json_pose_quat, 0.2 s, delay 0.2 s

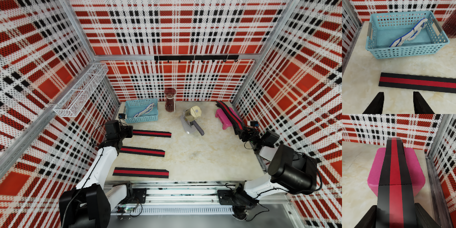R 389 -436 112, 92 20 -34, 22 -98 1, 50. L 360 349 167, 81 1 -59, 2 -100 1, 40. Camera -43 58 798, 64 1 -77, 1 -100 0
{"right": {"position": [0.389, -0.436, 0.112], "rotation": [0.060, -0.814, -0.093, -0.570], "gripper": 0.050}, "left": {"position": [0.360, 0.349, 0.167], "rotation": [0.001, -0.891, -0.008, -0.455], "gripper": 0.040}}

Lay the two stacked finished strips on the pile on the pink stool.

{"right": {"position": [0.386, -0.433, 0.105], "rotation": [0.071, -0.821, -0.091, -0.559], "gripper": 0.036}, "left": {"rotation": [0.001, -0.890, -0.008, -0.455]}}
